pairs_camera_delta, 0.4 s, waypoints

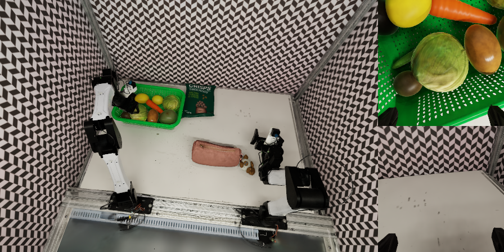R 384 36 988, 18 -75 64, 98 19 -6, 93. L -308 -92 1017, 20 31 93, 88 36 -31, 93. Camera 978, 2 -51 -86

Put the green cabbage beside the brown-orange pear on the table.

R: position x=+0 y=+0 z=+0 | L: position x=+3 y=-10 z=+27 rotation rx=-0.9 ry=+0.1 rz=+0.4 grip=+1
